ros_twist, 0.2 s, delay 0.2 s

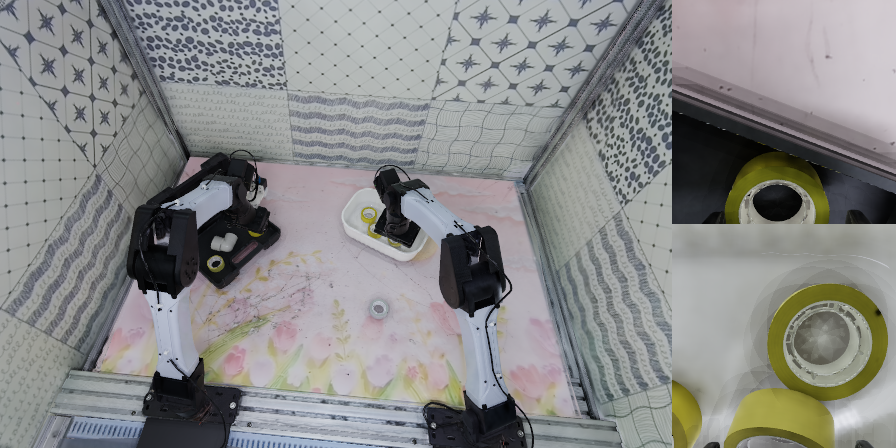R 456 -139 36, 19 -11 -97, -43 -90 2, 56. L 460 265 36, 27 -7 -96, -23 -97 0, 58. Camera -106 -6 886, 57 4 -82, 9 -100 1

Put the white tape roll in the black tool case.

right_twist: {linear: {x: -0.015, y: -0.031, z: 0.091}, angular: {x: -0.01, y: -0.03, z: 0.04}}
right_gripper: {position: 0.056}
left_twist: {linear: {x: -0.080, y: -0.112, z: 0.036}, angular: {x: -0.01, y: -0.01, z: -0.04}}
left_gripper: {position: 0.057}
